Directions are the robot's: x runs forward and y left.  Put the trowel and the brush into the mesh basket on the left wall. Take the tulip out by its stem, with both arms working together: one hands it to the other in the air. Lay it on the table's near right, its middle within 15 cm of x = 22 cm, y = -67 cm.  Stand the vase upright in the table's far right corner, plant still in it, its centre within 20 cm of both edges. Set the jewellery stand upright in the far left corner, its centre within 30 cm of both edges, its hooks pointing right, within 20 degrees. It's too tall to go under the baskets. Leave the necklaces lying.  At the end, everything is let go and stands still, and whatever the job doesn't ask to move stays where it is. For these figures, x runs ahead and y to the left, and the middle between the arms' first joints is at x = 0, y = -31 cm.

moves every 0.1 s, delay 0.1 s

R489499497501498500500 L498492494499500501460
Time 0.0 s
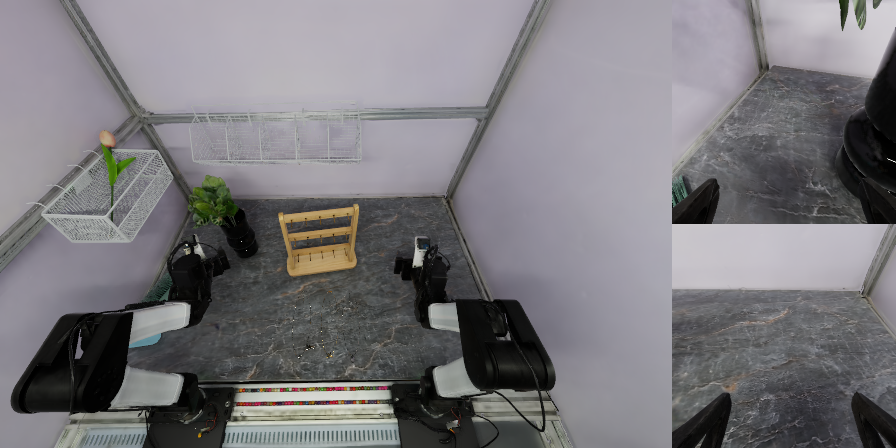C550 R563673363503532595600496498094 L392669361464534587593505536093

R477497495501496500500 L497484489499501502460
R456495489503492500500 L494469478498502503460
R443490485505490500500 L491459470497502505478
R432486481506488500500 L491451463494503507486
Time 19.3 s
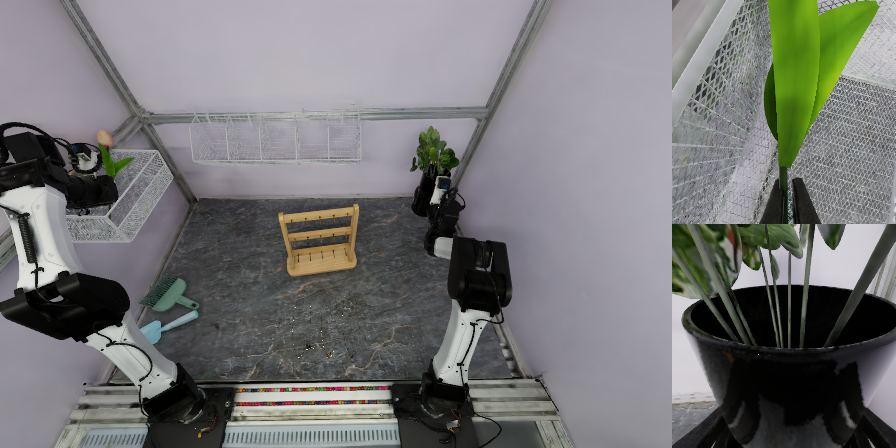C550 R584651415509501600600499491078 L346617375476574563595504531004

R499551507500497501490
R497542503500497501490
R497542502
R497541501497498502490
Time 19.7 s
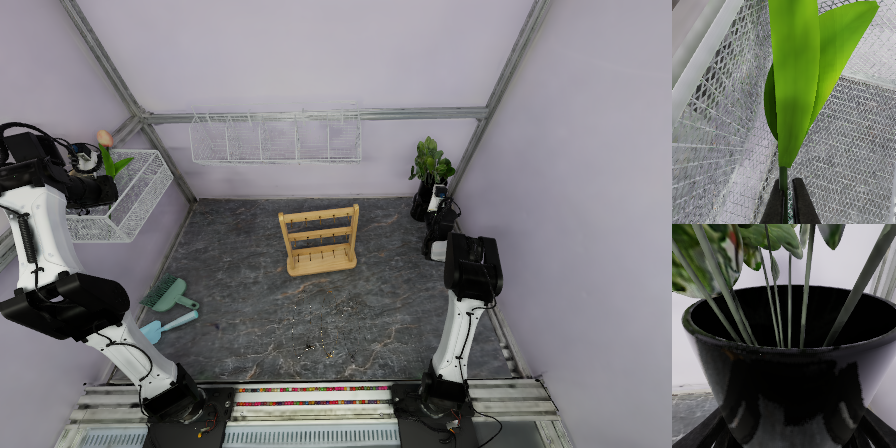C550 R585659417508499600600498492078 L346617375476574563595504531004

R498542501496498502490
R498542501494498503490
R498543501494498503490
R498543501493498503490
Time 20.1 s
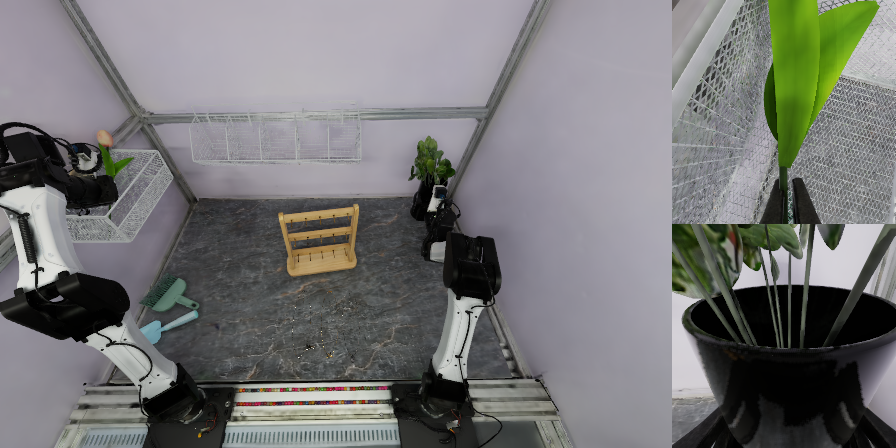C550 R585659417508496600600498492078 L346617375476574563595504531004

R498544501493498503490
R498543500492499503490
R499536499493499502490
R500523499495500502490
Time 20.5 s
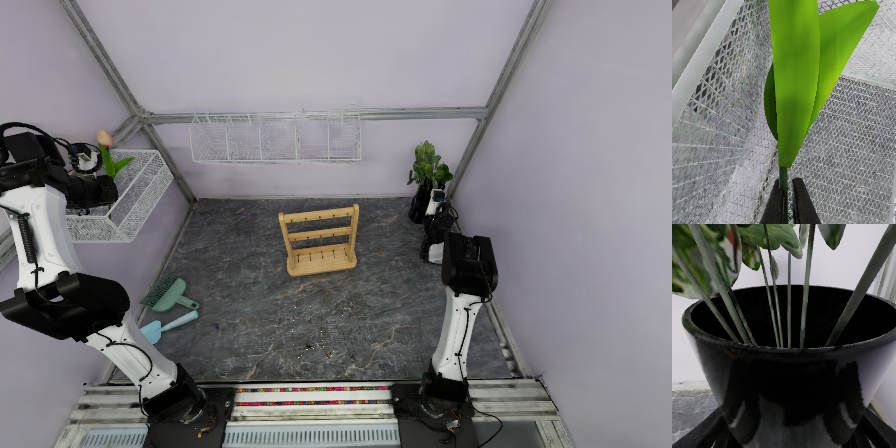C550 R584665417507499600600499493078 L346617375476574563595504531004

R500510499
R500503498
R500502498
R500502498
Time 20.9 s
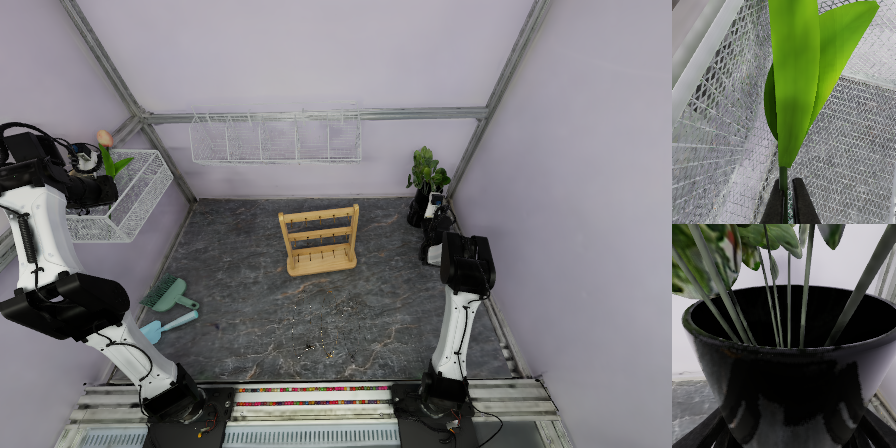C550 R584669417507501600600500493078 L346617375476574563595504531004

R500504498
R500506498
R500508498
R500509498
R500509498
R500509498
R500509498
R500508498
R500508499
R500508499
R500508499
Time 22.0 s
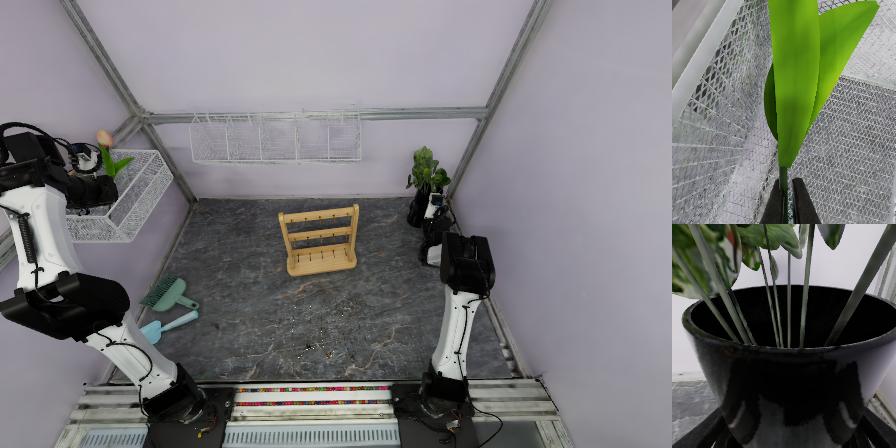C550 R584669417507500600600500493078 L346617375476574563595504531004

R500508499
R500508499
R500508500497500500490
R500508500497500500490
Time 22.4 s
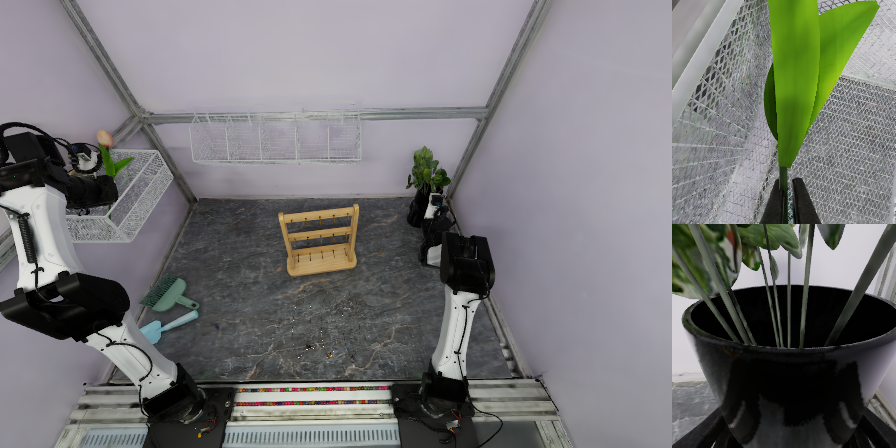C550 R584669417507499600600500493078 L346617375476574563595504531004

R500507500497500500517 L500497500
R500505500497500500517 L500494500
R500504500497500500516 L500493500
R500509500494500501500 L499499500
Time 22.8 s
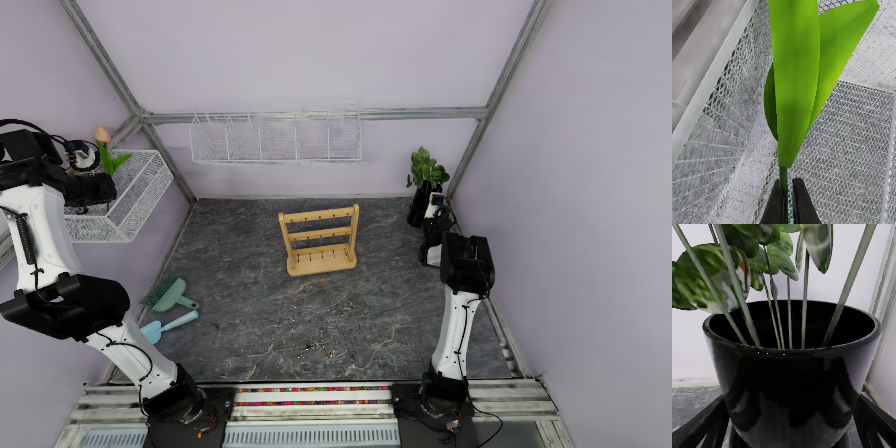C550 R584666417507495600600499493093 L347614375475572565595505531004

R499513493492500501500 L498509502495500498497
R499515485491500501500 L498513502494500497497
R498515476490500501500 L501504504498502499497
R499511473491500501500 L504494506502505502497
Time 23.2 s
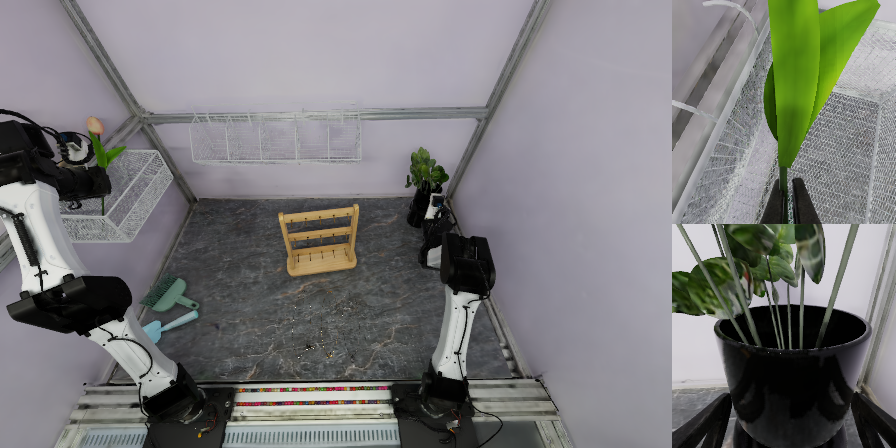C550 R584666414507494600600499493093 L347609374475571566595505530004

R500506472492500501500 L511475511509509508497
R500505472493500501500 L517456516515512514497
R498508472493499501500 L529436516518516524497
R495510472492498501500 L539420514521519532497
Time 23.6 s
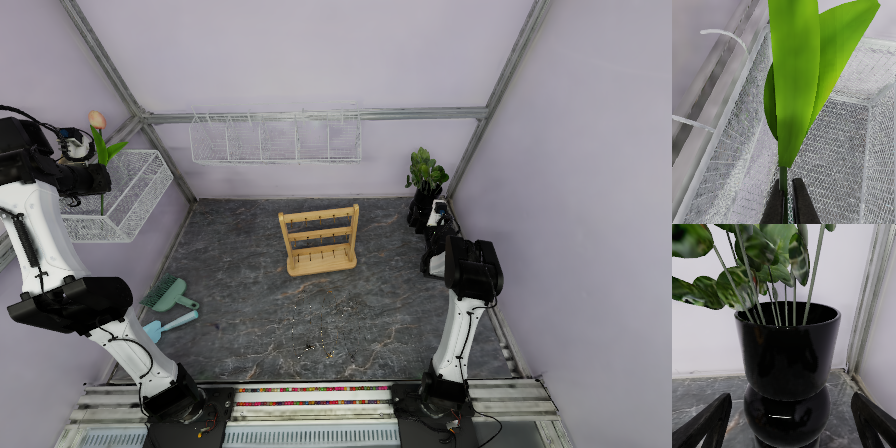C550 R584665406508495600600499492093 L350604376475566571596510525004

R487509468490496502500 L548419503518517536497
R480507464488494502500 L551424494515514538497
R463498457484489503500 L553444488511508530497
R449494452481484505500 L554462486508504521497
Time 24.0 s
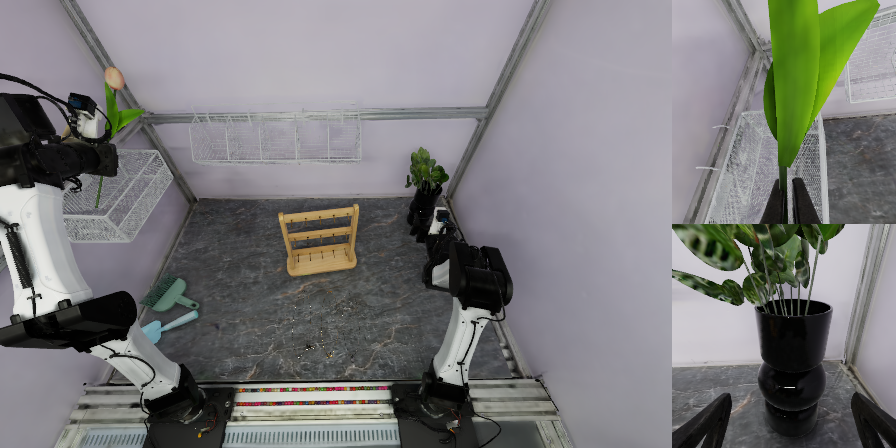C550 R581662395505497600600499495093 L369582375474545585593536509004

R434494447478479506500 L558489485505499506497
R425500445474476507500 L562506486505497495497
R424512443471475507500 L565521485505495484497
R425520441468475507500 L565523485508493478497
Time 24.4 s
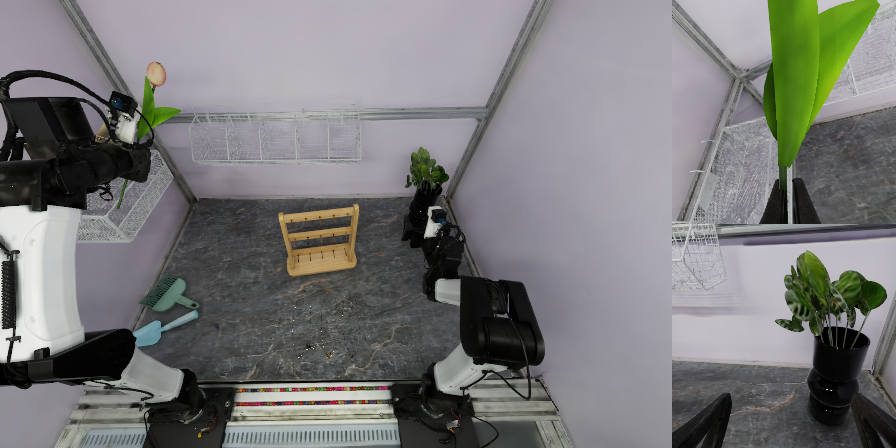C550 R563645379486498599599501514093 L394579368478542588590543502004

R427526437466474506500 L564523486510492474497
R428529434465474505500 L564524486512491471497
R431530431465473504500 L563525487513491469497
R433530429465473503500 L564526487513492467497
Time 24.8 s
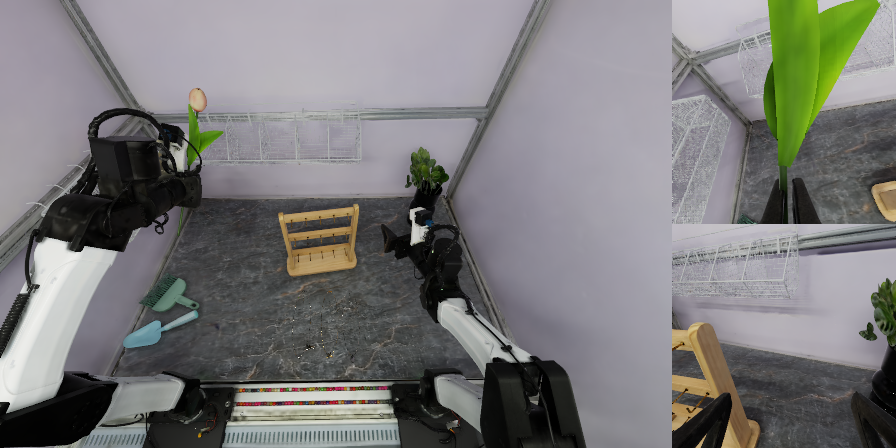C550 R540634362461505592592506539093 L420592360489545589597523500004

R436527427466472501500 L564525487513492465497
R438518426468472500500 L565524486513492464497
R443512425470472498500 L566525484513493463497
R448510425470473497500 L566525483512493462497
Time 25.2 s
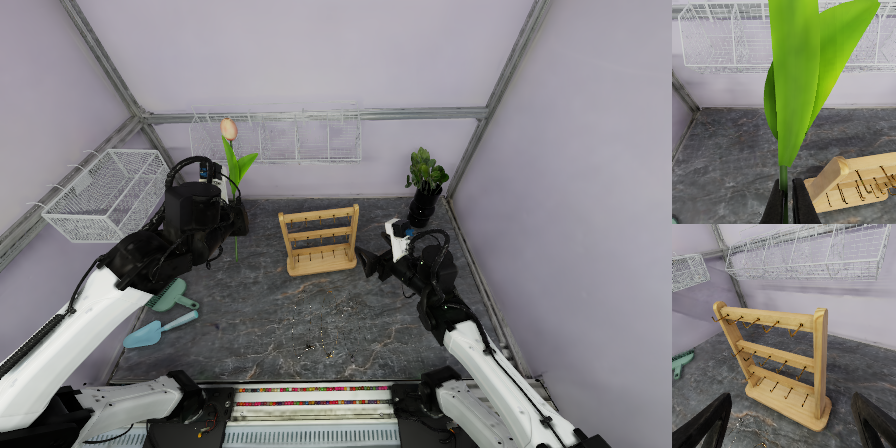C550 R518629342435515574576516563093 L444605351502541591600496500004

R458515432472477495500 L562524483511493461497
R467518439473480493500 L560520483511492461497
R479523453476485492500 L551517486509492464497
R488523463479489491500 L545515489507493468497
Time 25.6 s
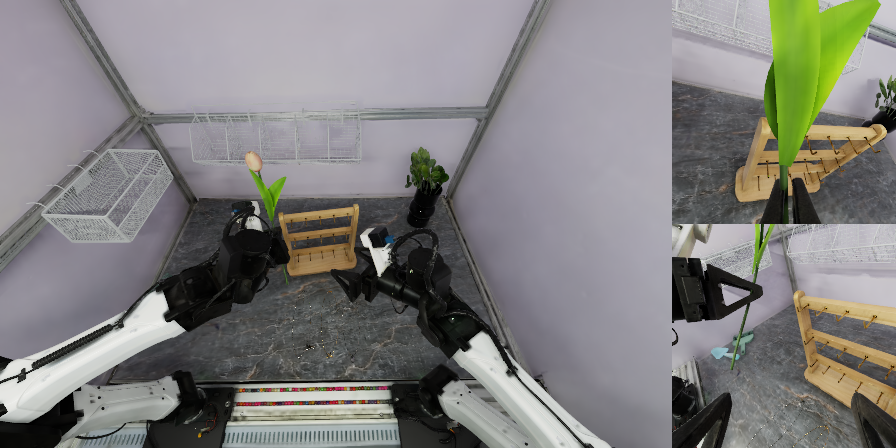C550 R503622324418522553557525578093 L467616342515533593594466497004

R496525474483493492500 L532512495505493474497
R500525481485495492500 L522510498504493480497
R502525486487497493500 L512505502504494486497
R502523487488497493500 L505503503503495492497
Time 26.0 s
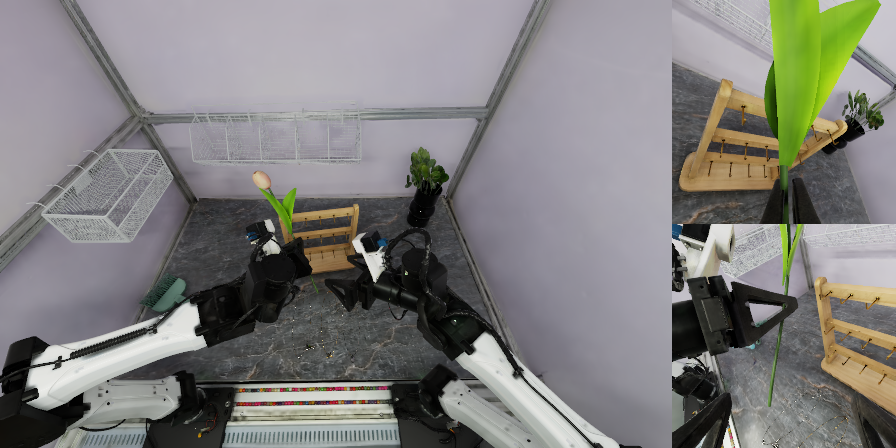C550 R500623319416526547553529579093 L477620338519527594585447498004

R502521488489498493500 L502504504502496496497
R502521488489498493500 L502505504501497498497
R502520489490498494500 L502507503
R503518491491499494500 L502508503
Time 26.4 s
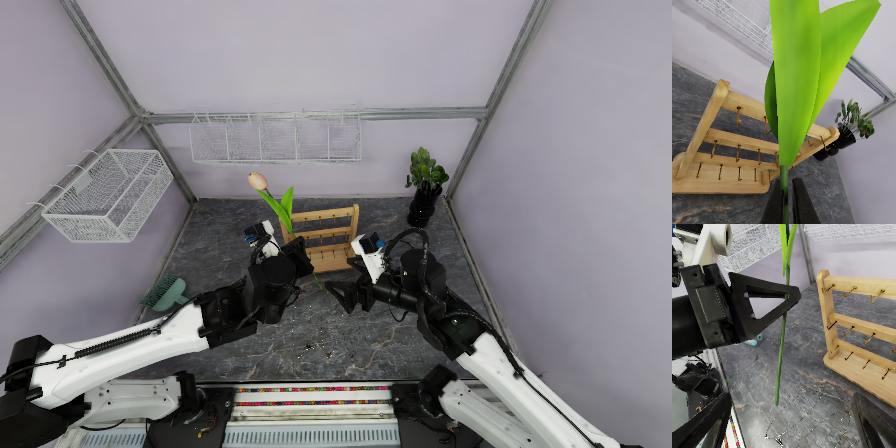C550 R500624318415529545553531579093 L478619338519523596581441498004

R503516493493499495500 L502508503
R503513494494499496500 L501506502
R502509496496499497500 L501503501
R501505498
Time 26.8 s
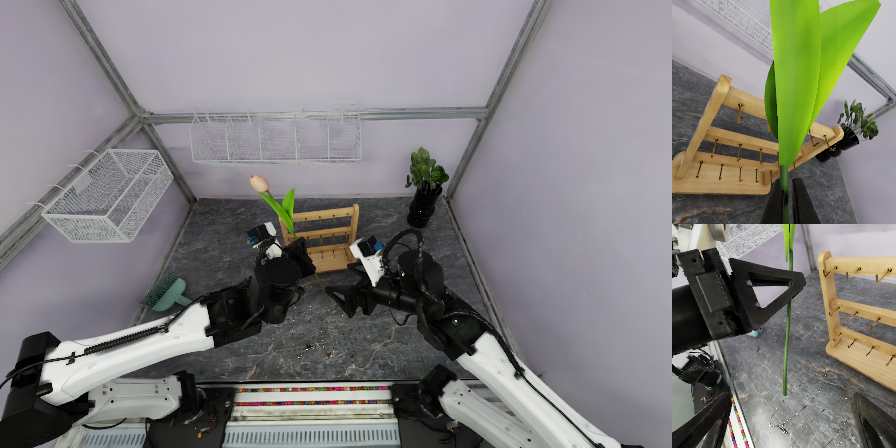C550 R500627316416534542553534578093 L478621339517523596581441500004

hold
hold
hold
hold
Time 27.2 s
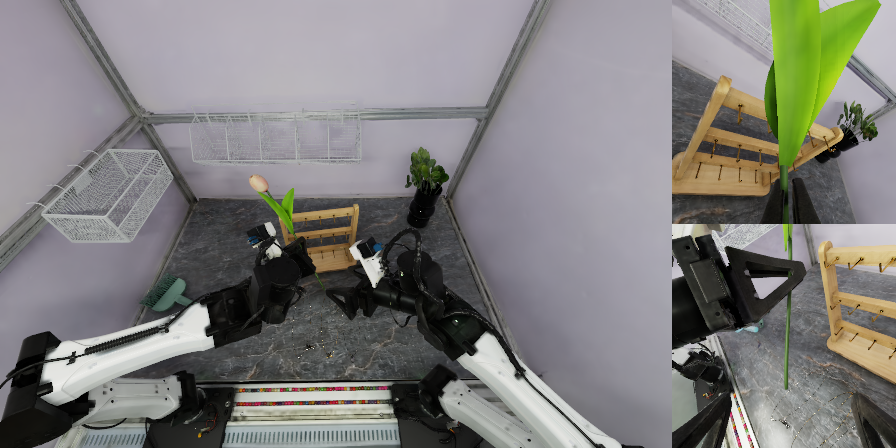C550 R501628315416536541553535577093 L478621339517523596581441500004

R490503506500501501460
R480507509499501501460
R468511515499502502465
R463512521498504503486
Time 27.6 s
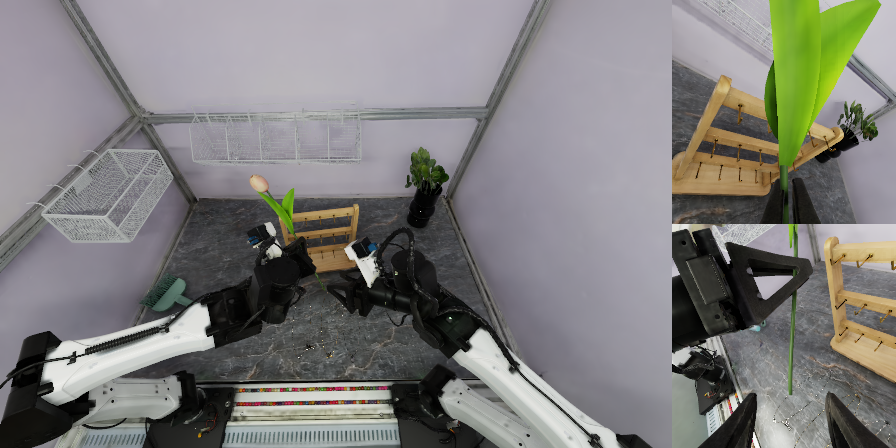C550 R497630316416537539552536578052 L478621339517523596581441500004

R468510522499506504492
R476504519501506504500
R487496514503506505500
R494494510503505504500
